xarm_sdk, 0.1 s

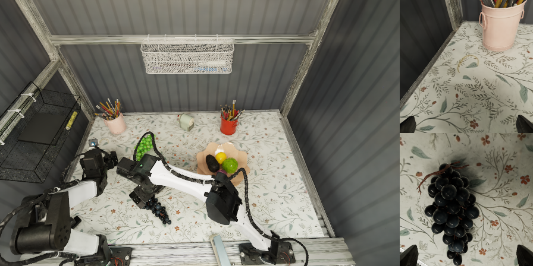R 205 130 106, 11 11 -99, 70 -71 0, 96. L 392 391 105, 81 38 -44, 36 -92 -14, 97. Camera -123 -59 878, 63 -1 -77, -3 -100 -1
right.set_servo_cartesian([204.5, 129.8, 105.7, 179.9, -8.7, 44.6])
right.set_gripper_position(840)
left.set_servo_cartesian([391.7, 390.5, 105.3, -162.6, -62.2, 5.7])
left.set_gripper_position(850)

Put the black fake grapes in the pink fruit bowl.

right.set_servo_cartesian([191.2, 141.6, 101.7, 179.8, -6.9, 47.6])
right.set_gripper_position(850)
left.set_servo_cartesian([391.7, 390.5, 105.3, -162.6, -62.4, 5.8])
